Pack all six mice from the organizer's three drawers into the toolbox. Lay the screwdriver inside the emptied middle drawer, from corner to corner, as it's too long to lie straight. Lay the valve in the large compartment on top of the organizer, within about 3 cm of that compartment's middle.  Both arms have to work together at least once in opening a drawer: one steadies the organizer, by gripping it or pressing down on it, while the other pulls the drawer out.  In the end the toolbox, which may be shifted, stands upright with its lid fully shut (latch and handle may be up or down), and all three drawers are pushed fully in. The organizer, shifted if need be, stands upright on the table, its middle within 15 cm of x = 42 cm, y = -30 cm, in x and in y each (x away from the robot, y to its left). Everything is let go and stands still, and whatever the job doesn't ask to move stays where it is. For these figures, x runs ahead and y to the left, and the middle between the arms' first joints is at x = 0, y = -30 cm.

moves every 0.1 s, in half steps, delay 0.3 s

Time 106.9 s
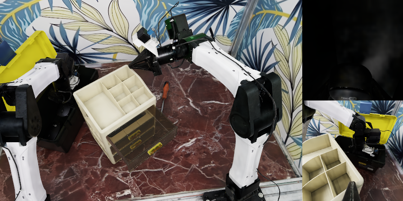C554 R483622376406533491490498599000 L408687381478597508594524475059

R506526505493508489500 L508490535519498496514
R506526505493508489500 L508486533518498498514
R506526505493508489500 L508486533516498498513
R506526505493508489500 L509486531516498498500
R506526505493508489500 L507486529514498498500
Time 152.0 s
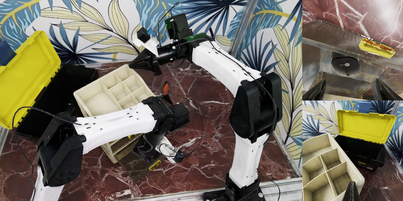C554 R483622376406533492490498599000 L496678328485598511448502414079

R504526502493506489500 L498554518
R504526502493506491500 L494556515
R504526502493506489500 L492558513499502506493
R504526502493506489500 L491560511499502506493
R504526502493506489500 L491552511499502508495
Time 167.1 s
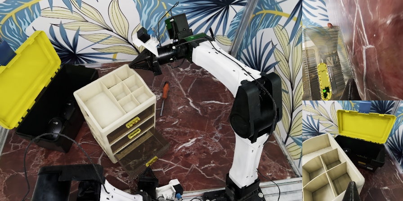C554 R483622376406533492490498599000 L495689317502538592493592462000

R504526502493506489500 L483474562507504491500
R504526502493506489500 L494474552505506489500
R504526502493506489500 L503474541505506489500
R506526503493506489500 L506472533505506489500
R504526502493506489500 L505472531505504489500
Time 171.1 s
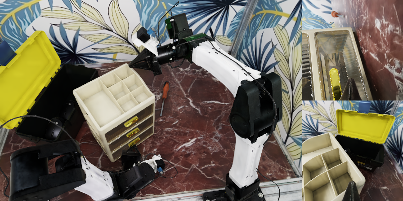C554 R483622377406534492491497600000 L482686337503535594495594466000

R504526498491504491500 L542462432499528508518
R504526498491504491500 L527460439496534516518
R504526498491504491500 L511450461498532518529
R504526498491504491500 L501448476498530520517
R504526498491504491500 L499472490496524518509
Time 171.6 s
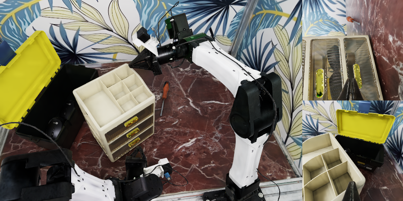C554 R483622377406534492491497600000 L489671329506521597502598478017

R504526498491504491500 L502492496494522515500
R504526498491504491500 L511524493490524519500
R504526498491504491500 L517542488488526521500
R506526499491504491500 L526546483486528519500
R504526498491504491500 L528548481484528518500
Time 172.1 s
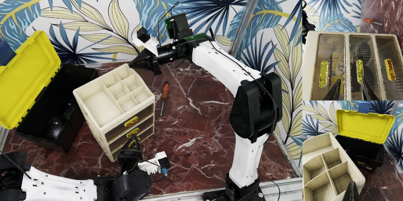C554 R483622377406534492491497600000 L485656329507514599505599486033

R504526498491504491500 L528548481484528516500
R504526498491504491500 L528548481484528516500
R504526498491504491500 L528546481484526516500
R504526498491504491500 L528540485486524513500
R504526498491504491500 L528532487487522509500
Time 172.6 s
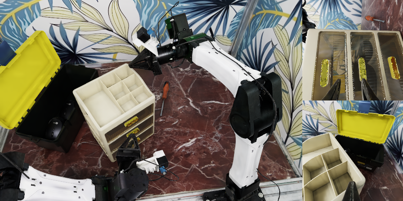C554 R483622377406534492491497600000 L484656329506514599502599486033

R504526498491504491500 L525524489489518505500
R504526498491504491500 L521518492492514501500
R504526498491504491500 L517510496494508499500
R504526498491504491500 L510504497
R504526498491504491500 L506502499
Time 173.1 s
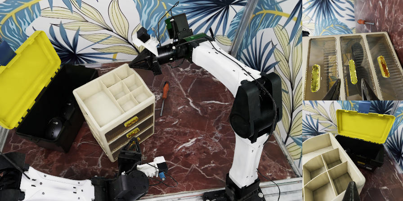C554 R483622377406534492491497600000 L486660328513519597494598481033

R504526498491504491500 L504498500
R504526498491504491500 L504496502
R504526498491504491500 L502494502
R504526498491504491500 L502494502
R504526498491504491500 L502494502
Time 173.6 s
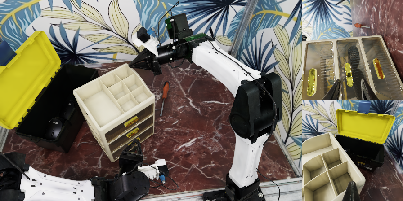C554 R483622377406534492491497600000 L487662327516522596493598479033

R504526498491504491500 L502496502
R504526498491504491500
R504526498491504491500
R504526498491504491500
R504526498491504491500
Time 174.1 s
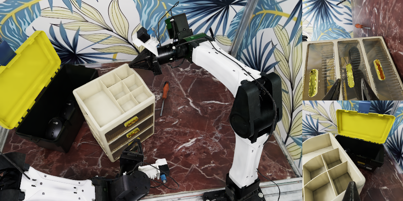C554 R483622377406534492491497600000 L488661328516522596494598479033

R504526498491504491500 L490500517502502500500
R504526498491504491500 L484502534
R504526498491504491500 L481504544502506500500
R506526499491504491500 L481508544500508500500
R504526498491504491500 L490506533500510500500
R504526498491504491500 L497504526500510500500
R504526498491504491500 L498506522500510500500
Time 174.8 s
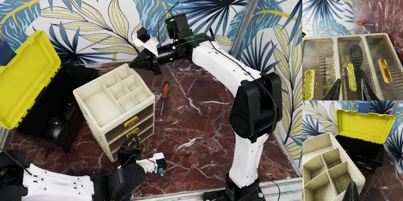C554 R483622377406534492491497600000 L485661333514521597495598480033

R504526498491504491500 L491508523502508502500
R504526498491504491500 L486508519
R504526498491504491500 L482506514
R504526498491504491500 L481504512
R504526498491504491500 L479504512502494502500
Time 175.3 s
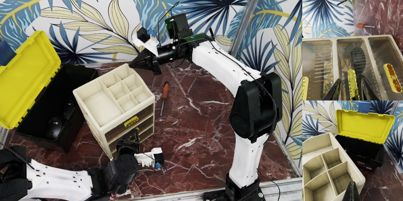C554 R483622377406534493491497600000 L485662337520521596495598480033

R504526498491504491500 L479504510502494502466
R504526498491504491500 L479504510502494502466
R506526499491504491500 L483500506502494502483
R504526498491504491500 L485500506502494504484
R504526498491504491500 L487500507502494504484
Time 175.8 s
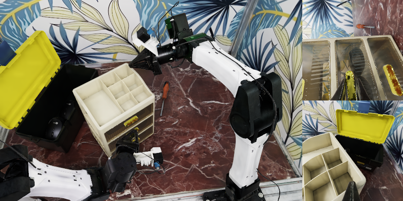C554 R483622377406534493491496600000 L485662338521521595495598480016

R504526498491504491500 L497500492502494504490
R504526498491504491500 L509500477502494504490
R504526498491504491500 L525500457502494504490
R506526499491504491500 L539500438502494504490
R506526499491504491500 L549500427500494504490
R506526499491504491500 L551500423500494504490
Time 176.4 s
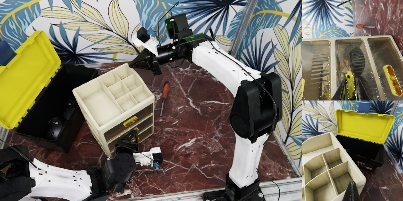C554 R483622377406534492491497600000 L485662338521521596495598480016

R506526499491504491500 L549500425500496504490
R506526501491506491500 L549500425500496504490
R506526499491504491500 L538500436
R506526499491504491500 L530500447
R506526499491504491500 L519502456
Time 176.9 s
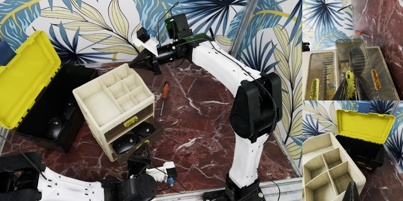C554 R483622377406534492491497600000 L495662325520520596496598480016

R506526499491504491500 L516502462501500506490
R506526499491504491500 L510502469501500506490
R506526499491504491500 L505502476501502506490
R506526499491504491500 L502502480501502506490
R506526499491504491500 L500502482501502506490
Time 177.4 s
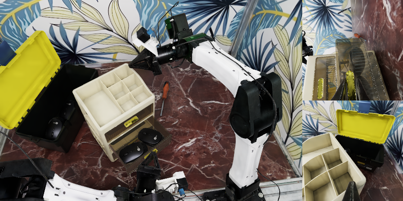C554 R483622377406534492491497600000 L501662318518521596497598479016

R506526499491504491500 L500502480501502506490
R506526499491504491500 L502502482501502506490
R506526501491506491500 L502502484501502508490
R506526501491506491500 L501502490501502508490
R506526501491506491500 L498502496501502506490
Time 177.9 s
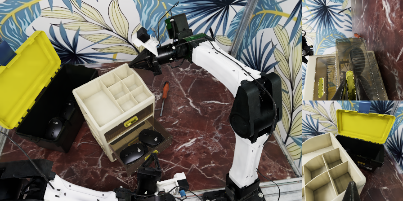C554 R483622377406534492491497600000 L501662316518521596497598480016

R506526501493506491500 L500502496
R506526501493506489500 L500502496
R506526501493506489500 L500502496
R506526501491506489500 L500502496
R506526501491506489500
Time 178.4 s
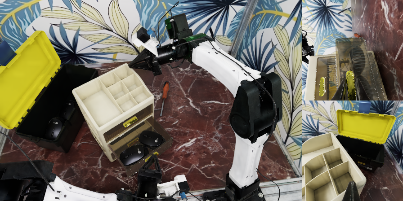C554 R483622376406533492490497599000 L501662316517520596497598480016

R506526501491506489500
R506526501491506489500
R506526501491506489500
R506526503491506489500
R506526503491506489500
R506526503493506489500 L502502498500502504514
R506526503493506489500 L502502498498502504514
R506526503493506489500 L502502498498502502513
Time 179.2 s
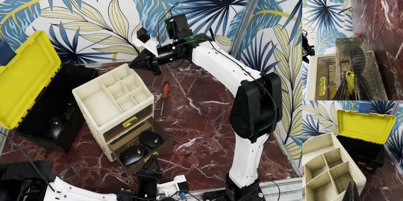C554 R483622376406533492490497599000 L501662316517520597496598481016

R506526503493506489500 L503498508495496487500
R506526503493506489500 L505496511496496481500
R506526503493506489500 L505494507496496481500
R506526503493506489500 L512492487496498481500
R506526503493506489500 L516492468496498485500
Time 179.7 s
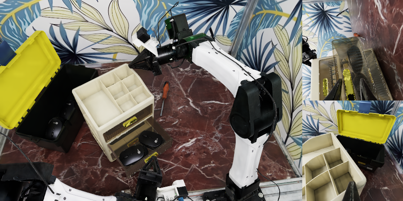C554 R483622376406533492490497599000 L501663314518520596486597482029

R506526503493506489500 L515486453483506488500
R506526503493506489500 L504488446473512493500
R506526503493506489500 L476484463452512497508
R506526503493506489500 L461472475432510494508
R506526503493506489500 L451462488423500491515
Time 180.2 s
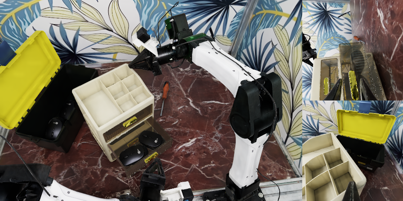C554 R483622376406533492490497599000 L504660310521523595495597478029

R506526503493506489500 L444468496416492492511
R506526503493506489500 L436486499415484500515
R506526503493506491500 L432496496415478504509
R506526503493506489500 L430500492417472503513
R506526503493506489500 L431498490419468501509
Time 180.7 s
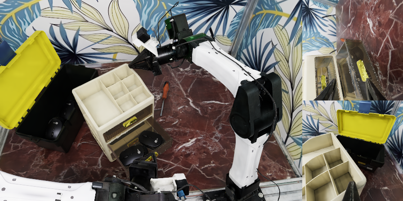C554 R483622376406533492490497599000 L499650308527554580506582443049

R506526503493506489500 L431502490422462499505
R506526503493506489500 L435502489424460497500
R506526503493506489500 L443514485426458496500
R506526503493506491500 L451528484428458494500
R506526503493506491500 L464538480438466495500
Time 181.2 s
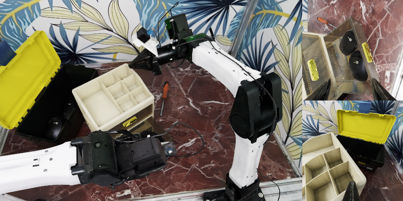C554 R483622376406533492490497599000 L487645313515585550530544415065

R506526503493506489500 L479538475448474494500
R506526503493506489500 L493526473464486496500
R506526503493506489500 L501518476476494497500
R506526503493506489500 L500514480484500500500
R506526503493506491500 L500512484488502503500
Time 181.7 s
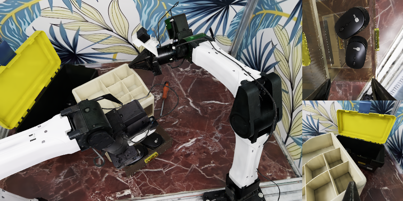C554 R483622376406533492490497599000 L480649314511596526551517416065

R506526503493506489500 L500510486490502503500
R506526503493506489500 L497510488492502503500
R506526503493506489500 L497508492494500503500
R506526503493506489500 L499504494
R506524503493506491500 L498504498
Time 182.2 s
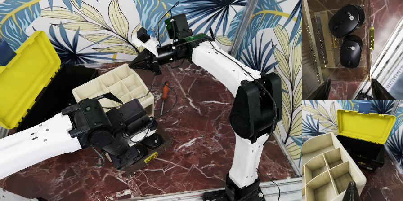C554 R483622376406533492490497599000 L481650312512597520552511415065

R506526503493506489500
R506526503493506489500
R506526503493506489500
R506526503493506491500
R506526503493506489500 L497510512506500497500
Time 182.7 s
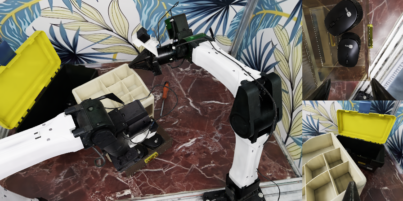C554 R483622376406533492490497599000 L480651311511598518552510415065

R506526503493506489500 L492520521513500493500
R506526503493506489500 L489534525515500492500
R506526503493506491500 L492532531519502488500
R506526503493506489500 L507528531514504485500
R506526503493506489500 L517530528506506485500
R506526503493506491500 L522530523500508486500
R506524503493506491500 L522534515495510487500
R506526503493506489500 L523538511495510489500
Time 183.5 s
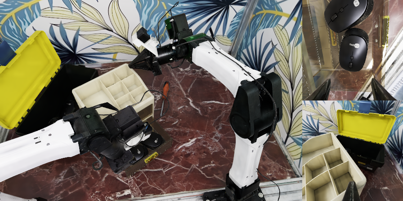C554 R483622376406533492490497599000 L477659314512597520554511417065

R506526503493506489500 L521540506495510493500
R506526503493506489500 L519536506497508494500
R506526503493506489500 L517532506499508494500
R506526503493506489500 L512524503500506496500
R506526503493506489500 L508518501
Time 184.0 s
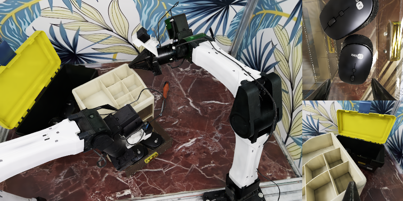C554 R483622376406533492490497599000 L479665316517597517553505415065

R506526503493506491500 L506516501498506498495
R506526503493506489500 L506516501496506498495
R506526503493506489500 L506518501496506498491
R506526503493506489500 L508518503496506498494
R506526503493506491500 L508514501496506498500
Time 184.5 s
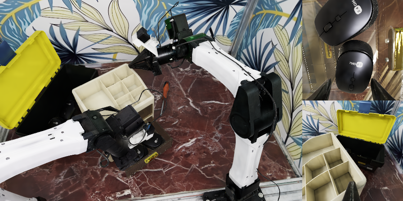C554 R483622376406533492490497599000 L481667317519597516552504415062

R506526503493506489500 L506514503
R506526503493506489500 L506514503500506500514
R506526503493506489500 L504512502502506500514
R506526503493506491500 L504510502502504500508
R506526503493506491500 L502508500
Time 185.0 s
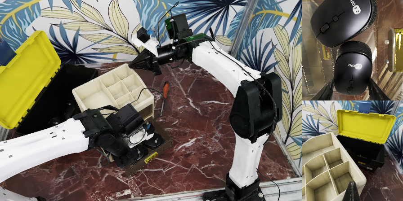C554 R483622376406533492490497599000 L482668317521597513552500414060

R506526503493506489500 L502508500
R506526503493506489500 L502508500
R506526503493506491500 L502514500
R506526503493506489500 L500522500
R506526503493506489500 L500526500500504500496
R506526503493506491500 L498532498
R506526503493506491500 L496528496
